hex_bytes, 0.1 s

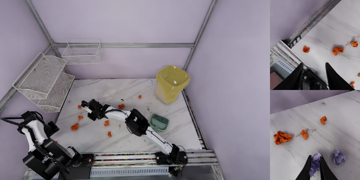R -341 848 436, -66 71 24, 37 3 93, 18. L -525 777 258, -15 98 13, 65 0 76, 52. Camera 897, 1 78 63, 100 -2 0

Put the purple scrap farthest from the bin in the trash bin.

82D89D7057C57D6849D7680080080080080080070D
